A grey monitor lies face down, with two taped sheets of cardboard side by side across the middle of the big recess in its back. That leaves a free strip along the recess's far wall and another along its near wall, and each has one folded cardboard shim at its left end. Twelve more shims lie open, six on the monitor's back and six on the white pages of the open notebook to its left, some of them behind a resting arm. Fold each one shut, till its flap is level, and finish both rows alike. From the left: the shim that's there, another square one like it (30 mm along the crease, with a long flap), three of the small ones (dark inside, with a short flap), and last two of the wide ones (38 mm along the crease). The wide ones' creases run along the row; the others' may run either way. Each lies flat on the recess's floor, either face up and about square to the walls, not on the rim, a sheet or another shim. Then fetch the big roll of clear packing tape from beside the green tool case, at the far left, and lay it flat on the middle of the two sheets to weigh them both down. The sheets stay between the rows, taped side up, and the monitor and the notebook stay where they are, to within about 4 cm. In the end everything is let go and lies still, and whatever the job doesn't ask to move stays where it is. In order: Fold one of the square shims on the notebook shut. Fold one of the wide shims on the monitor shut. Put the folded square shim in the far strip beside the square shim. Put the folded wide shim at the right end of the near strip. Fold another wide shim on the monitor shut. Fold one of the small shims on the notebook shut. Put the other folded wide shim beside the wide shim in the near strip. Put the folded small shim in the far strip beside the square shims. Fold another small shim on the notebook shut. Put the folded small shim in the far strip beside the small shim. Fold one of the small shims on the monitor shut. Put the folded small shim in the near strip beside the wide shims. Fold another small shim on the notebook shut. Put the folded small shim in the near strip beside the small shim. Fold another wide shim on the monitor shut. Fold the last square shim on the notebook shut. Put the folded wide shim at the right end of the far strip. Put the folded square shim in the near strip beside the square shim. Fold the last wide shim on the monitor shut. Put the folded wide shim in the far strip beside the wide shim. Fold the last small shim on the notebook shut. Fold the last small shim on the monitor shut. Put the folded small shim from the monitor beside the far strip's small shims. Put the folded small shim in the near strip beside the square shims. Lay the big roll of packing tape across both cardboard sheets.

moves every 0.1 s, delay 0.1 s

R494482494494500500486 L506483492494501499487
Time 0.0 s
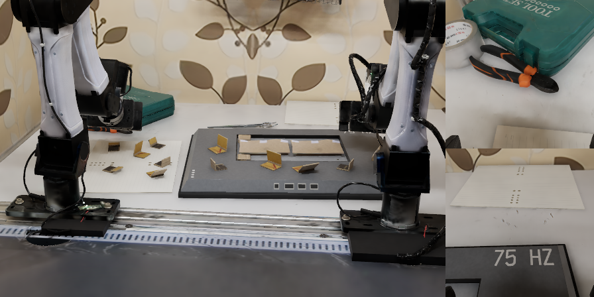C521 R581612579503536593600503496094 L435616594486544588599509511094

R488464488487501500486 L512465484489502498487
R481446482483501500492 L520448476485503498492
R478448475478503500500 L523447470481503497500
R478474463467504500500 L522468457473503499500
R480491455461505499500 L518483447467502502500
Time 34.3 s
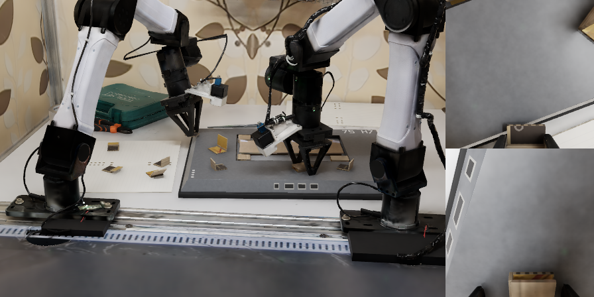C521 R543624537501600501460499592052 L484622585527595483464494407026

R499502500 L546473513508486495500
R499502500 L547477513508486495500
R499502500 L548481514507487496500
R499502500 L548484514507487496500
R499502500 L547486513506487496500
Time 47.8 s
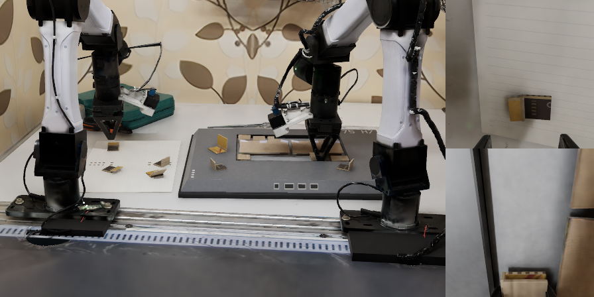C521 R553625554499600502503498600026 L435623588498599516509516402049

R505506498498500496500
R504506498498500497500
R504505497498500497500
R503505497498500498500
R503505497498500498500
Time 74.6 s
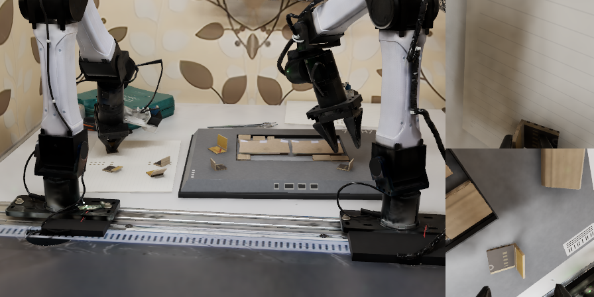C521 R563614539534592481581461455043 L434631585488591540527541413018

L502475496493498498505
L503481499496498498525
L503491499499499498523
L501501497500499499513
L501504499
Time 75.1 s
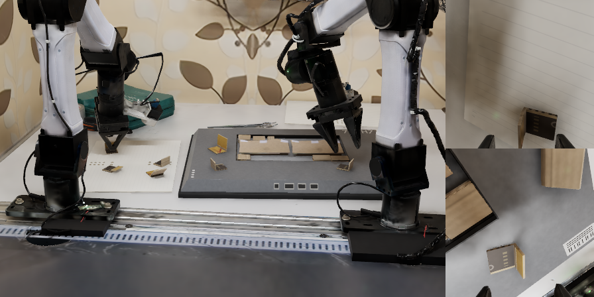C521 R563614539534592481581461455043 L435628584488594533527535410044

L501503501
L501503504
L502503506503498499500
L501504506503498499500
L501504506503498499500
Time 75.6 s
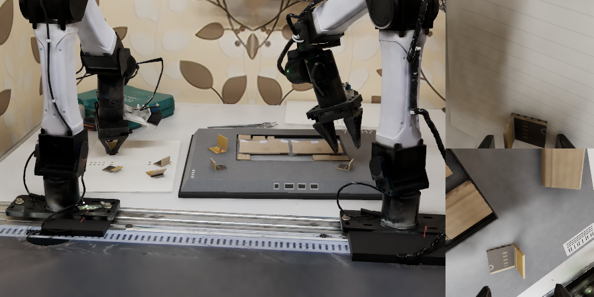C521 R563614539534592481581461455043 L435631582488594531527533410044

L501504505503499499500
L501505504503499499500
L501505503
L501505502
L500505501
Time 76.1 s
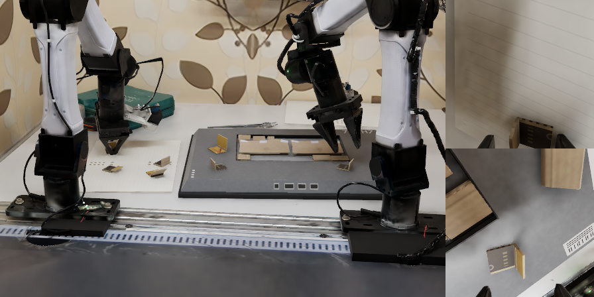C521 R563614539534592481581461455043 L435631584489594533527535410044

L500505500
L500505500
L500505500
L500505500
L500505500
L501507498
L502508496
L502509493501498500485
L503511490500498500485
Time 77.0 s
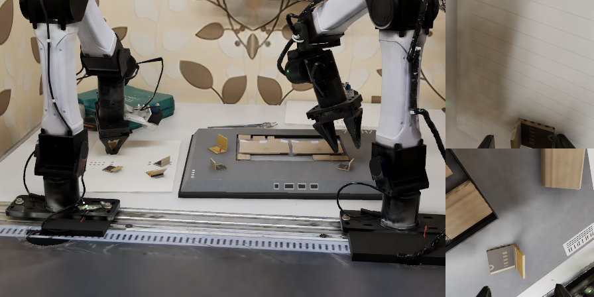C521 R563614539534592481581461455043 L435631584489593534527536411041

L502509492500498500472
L501507495499498500480
L500506495499498500488
L500504496
L502491494
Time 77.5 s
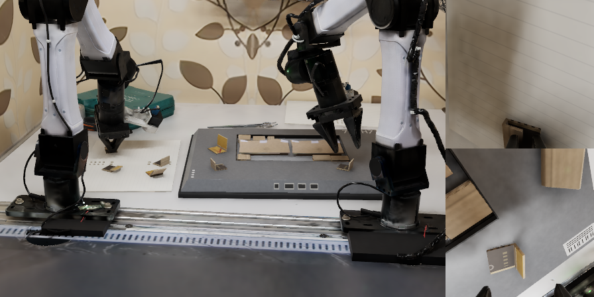C521 R563614539534592481581461455043 L435632583489593535528537411011

L503477492
L501476498500491497500
L499476506503483494500
L499482517507477492538
L499487520508474491538
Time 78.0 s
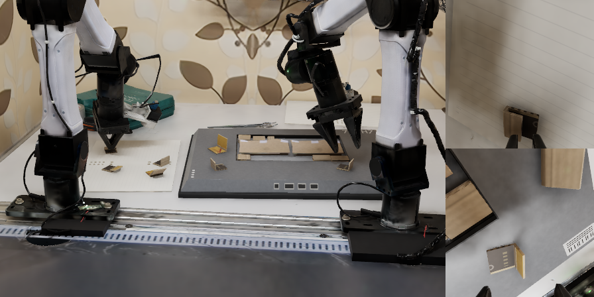C521 R563614539534592481581461455043 L435629582488594532535534413019

L499491516509463486522
L498493512510452482500
L499491510512444479500
L500490510513440478500
L500490510513438477500
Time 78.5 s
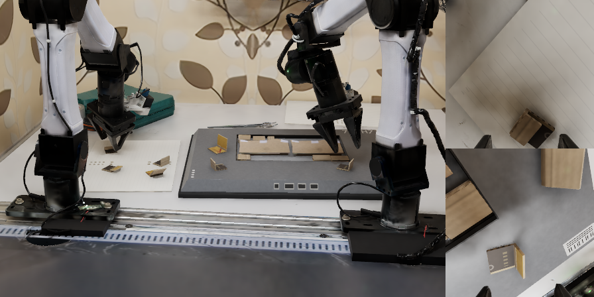C521 R563614539534592481581461455043 L435628584489594532576529441048

L500490510513436476500
L500490510513436476500
L500490510513435476500
L500495511511452483500
L499500511509469490500
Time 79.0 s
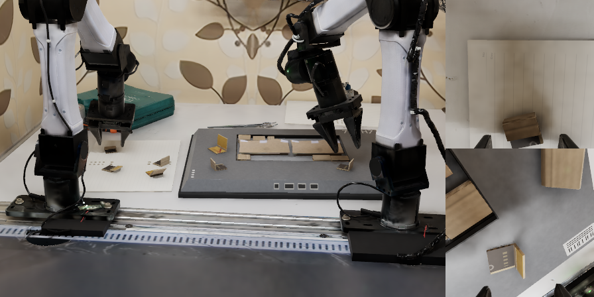C521 R563614539534592481581461455043 L436629584490594532599507509048

L499503511507483495500
L499500511507491498500
L499501508505494499500
L498501507505496500500
L498502506504497500500
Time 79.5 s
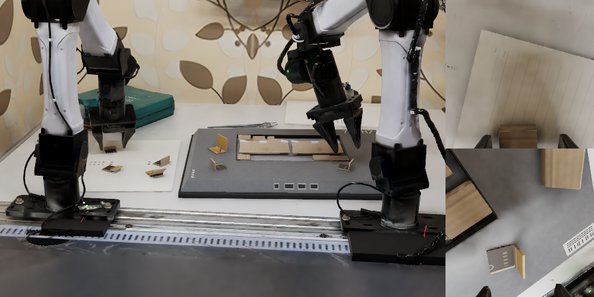C521 R563614539534592481581461455043 L436631586490594533596500528048

L498503505504497500500
L498503506504498501500
L498503505503498501500
L498502503502498501500
L497502502
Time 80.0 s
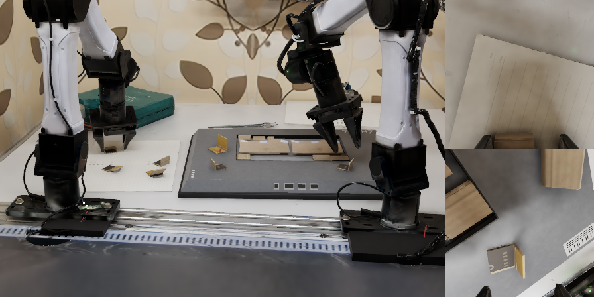C521 R563614539534592481581461455043 L436632587491593535596499528048

L497502501
L497502501
L497502501
L497502501
L497502501
L498502501
L498502500
L498502500
L498502499
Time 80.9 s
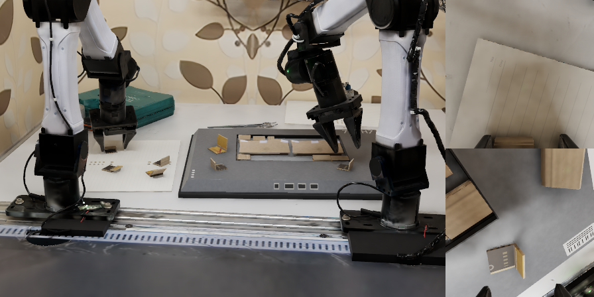C521 R563614539534592481581461455043 L436632587490593536596499529048

L498502498
L498502498
R499512501501498501500 L498501498499499501475
R497524501502497501500 L499500497499499501475
R498529500501497501500 L499500497499500500486
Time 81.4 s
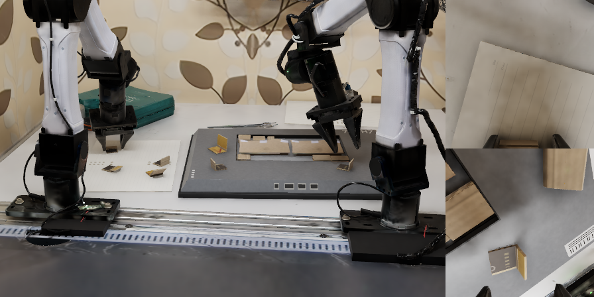C521 R563615539533593482581462455043 L436632588490592537595499530032

R499528500 L500500496
R499523501 L500494496
R500520500499499499500 L500489496
R500514499 L508478497497507500500
R501510499 L517468497495514501500
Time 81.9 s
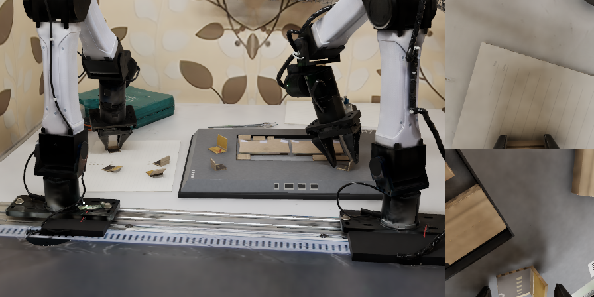C521 R563622539533593484582464456043 L436632588489592537595499530026

R501510499 L529463499495520500500
R501510499 L539461502496523500500
R499512500 L545466502497525499500
R497513500498499498500 L546470500496526499500
R494514502498499498485 L545475499496525499500
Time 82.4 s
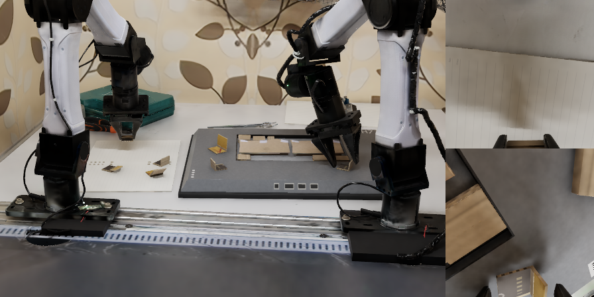C521 R563622539533593484582463456043 L446625587496595531600501509026

R491515503497499499485 L545479499496525500500
R494513501497500499473 L546483498496526500500
R498510499498502499481 L546484498497526499500
R499507498498502499488 L546483499498526498500
R500505498 L546482500498526498500
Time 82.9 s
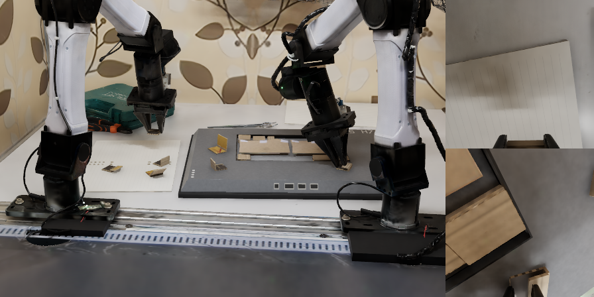C521 R561623540534593484583462458011 L463621586505597525598501479026

R498491499 L548482501499526497500
R496478500 L548483500499526497500
R496478500500498507500 L548484499500526497500
R497485497502493514500 L548484499500526496500
R503493492503489519538 L549484499501527496500
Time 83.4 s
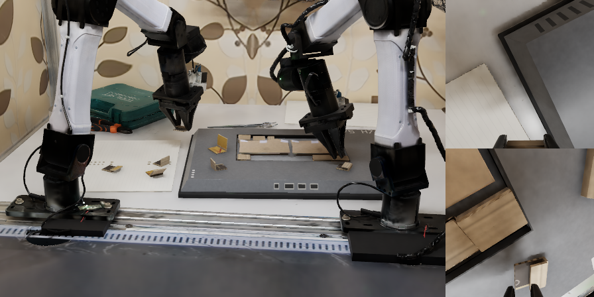C521 R559619541531594486584466458010 L480619586513597520587499451026

R506499492504487522538 L549483499501527495500
R505504495506485523520 L550483499502527495500
R503505498508483524500 L550483498502527495500
R498504501505466519500 L550484498503527495500
R494503505503451513500 L550484497503527494500
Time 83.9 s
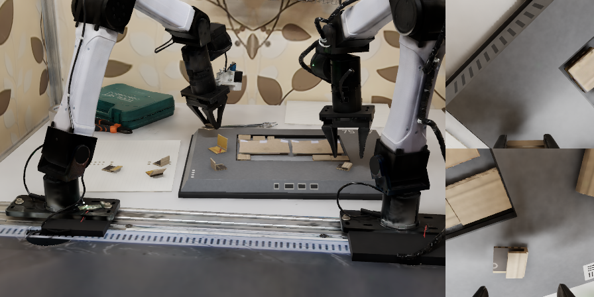C521 R564617537509600495594490469048 L497618586522596515569496428026

R492503506501438507500 L549484497503526494500
R494504504500433504500 L550484497503526493500
R496504501500430503500 L550484497504527493500
R497504501499429502500 L551484496505527493500
R497504500499429502500 L551485495505527493500
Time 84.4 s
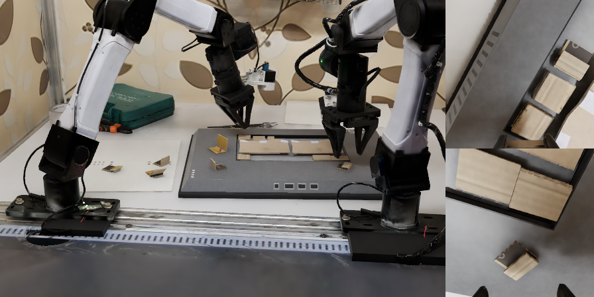C521 R564617538504600500593497538048 L514618586530595510545495411026

R496503500499429502500 L551484494505527492500
R496510501500448502500 L550484494505527492500
R496516501500467503500 L547485494505526492500
R497516501500483502500 L536485494504520493500
R497514501500491502500 L531486493504518494500
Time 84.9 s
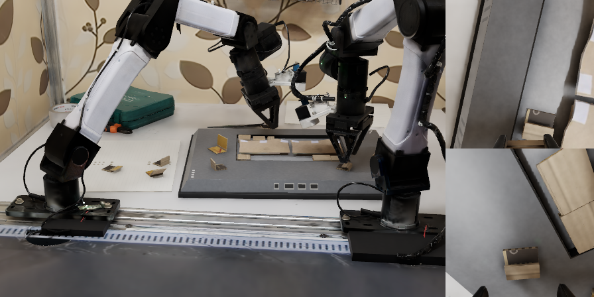C521 R565619538503600501551497586048 L531618586539592506518498402026

R496512502500495502500 L528485492504516494500
R497512501499497502500 L529484494504515493500
R497511500498498502500 L527485493503514494500
R497510499 L522485493502512495500
R498509498 L514488493501509496500
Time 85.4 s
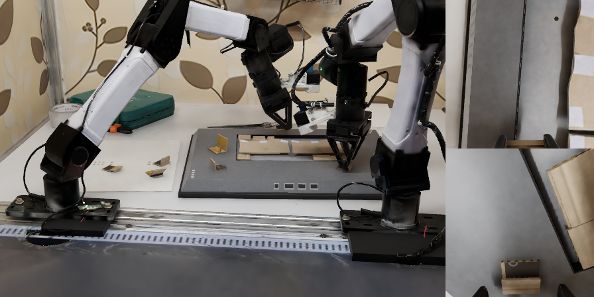C521 R564621538503600502547497588048 L539619586543590503504502400026

R498509498 L508491492500506498500
R498509498 L506494492500505499500
R498509498 L505496492499504499500
R498510497 L505498492499504500500
R498509497 L505497492499504500500
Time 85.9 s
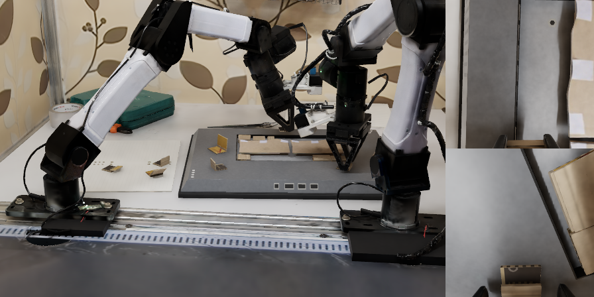C521 R564622538503600502546497589048 L540620586543590502501502400026

R498508498 L505495492499504499500
R498507498 L506491493500504498500
R498506498 L507488494501504497500
R498506498 L507487494501504497500
R498506498 L507487494501504497500
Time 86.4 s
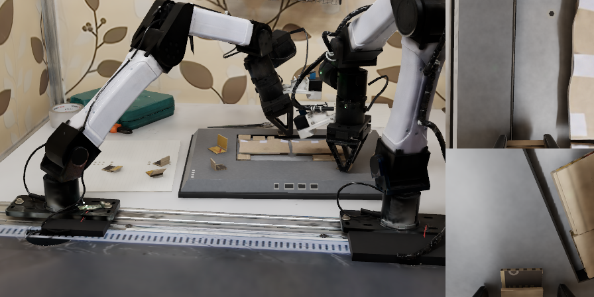C521 R565623538503600502546497589048 L539622585541591500500500400026

R498505498 L507487495501503497500
R498503499 L506488496500502498500
R498502499 L504488498
R499502498 L503489501
R499502498 L501494501
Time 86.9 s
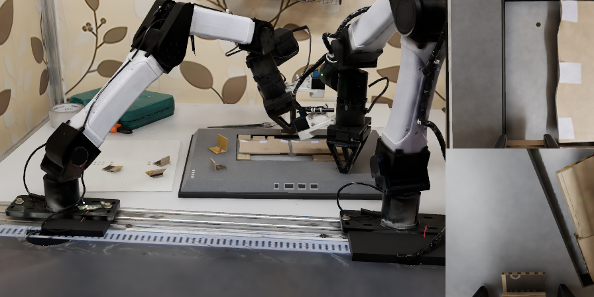C521 R564624538502600501546498589048 L541620584542591499497500400026

R499502498 L499497501
R499502498 L499498501
R499502498 L500498501
R499502498 L500498501
R499502498 L500498502
R499502498 L500498502
R499502498 L500498501
R499502498
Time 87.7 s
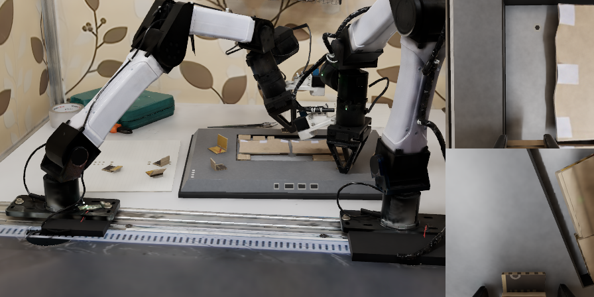C521 R564624538502600501546498589048 L541619584542591499497500400026

R499502498
R499502498
R499502498 L500505500
R499502497 L500510499499500501500
R499502498 L500510499
R499502498 L499514499498500501500
R499502498 L499517499497500502500
R499502498 L499520498497500502500
R499502498 L499520497497500502500
R499502497 L499523497497500503500
R499502498 L498526498497500503500
R499502497 L498526498497500503500
R499502498 L496526498497500504500
R499502498 L494526497497500506500
R499502498 L494527497497500506500
R499502498 L494526497497500506500
R499502498 L494525498497500505500
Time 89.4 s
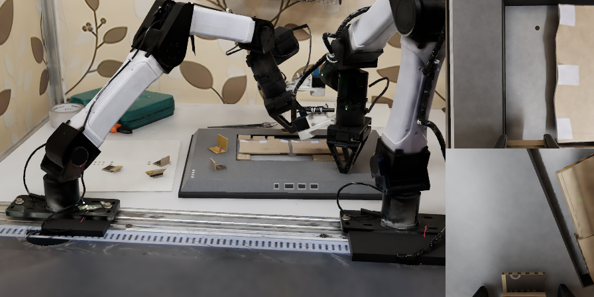C521 R564624538502600501546498589048 L541620584542591498497500400026

R499502498 L494524498497500505500
R499502498 L495523498498500505500
R499502498 L495523498498500505500
R499502498 L495521498498500504500
R499502497 L495515499499500503500
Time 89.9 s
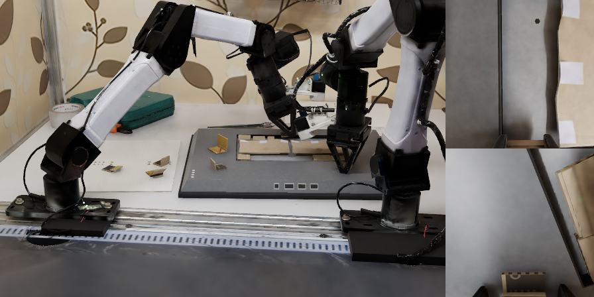C521 R564624538502600501546498589048 L541623583540591497497498400026

R499502498 L497507499
R499502498
R499502498
R499502498
R499502498 L500500502501500500504
R499502498
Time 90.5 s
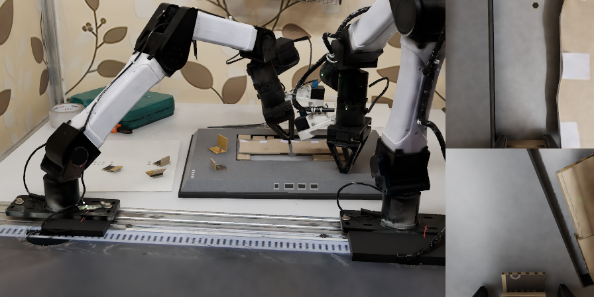C521 R564624538502600501546498589048 L540626583538592496497497400026

R499502498 L501493502
R499502498 L501487502502500498500
R499502498 L502472503504499496500
R499502498 L504458504506500493500
R499502498 L505449504507500492500
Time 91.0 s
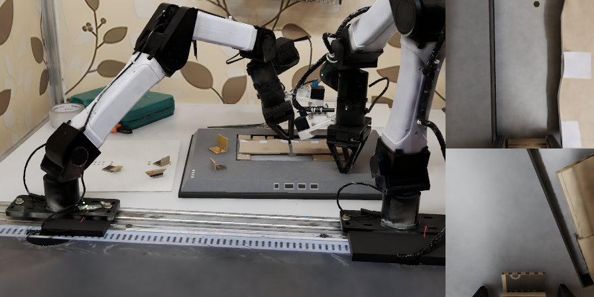C521 R564624538502600501546498589048 L540626583538592496497497400029

R499500498499500500476 L497439502504496493500
R499498498499500500476 L489435499500493494500
R500498499500500500487 L477440494496490496514
R501498499 L469446491493487497514
R500493499 L461455489491486498508
